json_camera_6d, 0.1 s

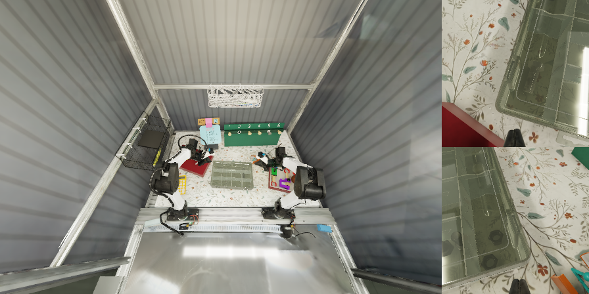R 263 125 918, -76 13 63, 34 -75 57, 0. L -83 107 928, 69 35 64, 20 76 -62, 0. Camera 897, -2 -61 -79
{"right": {"position": [0.263, 0.125, 0.918], "rotation": [-0.548, -0.649, -0.528, 0.343, -0.750, 0.566], "gripper": 0.000}, "left": {"position": [-0.083, 0.107, 0.928], "rotation": [0.701, -0.551, -0.453, 0.197, 0.760, -0.619], "gripper": 0.000}}

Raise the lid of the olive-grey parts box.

{"right": {"position": [0.263, 0.138, 0.934], "rotation": [-0.530, -0.658, -0.535, 0.317, -0.739, 0.594], "gripper": 0.000}, "left": {"position": [-0.089, 0.119, 0.948], "rotation": [0.751, -0.514, -0.416, 0.174, 0.761, -0.625], "gripper": 0.000}}
